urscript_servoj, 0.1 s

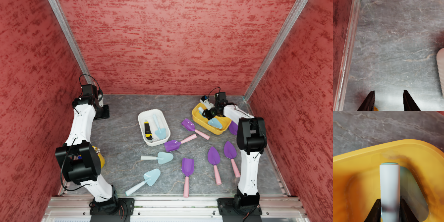R joints 4 129 97 -27 -17 -27, 541 -214 47, 48 32 -82, 59 -81 3, 22. L joints 14 97 92 -57 2 2, 402 393 196, 44 8 -89, 18 -98 0, 36. Camera -125 62 887, 63 -1 -78, 0 -100 2
servoj([0.0720, 2.2458, 1.6970, -0.4725, -0.2992, -0.4703]) # right
rq_move(193) # right
servoj([0.2404, 1.6950, 1.5972, -1.0011, 0.0274, 0.0429]) # left
rq_move(153) # left

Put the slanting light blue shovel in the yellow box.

servoj([0.0683, 2.2491, 1.6814, -0.4885, -0.3024, -0.4708]) # right
rq_move(255) # right
rq_move(150) # left
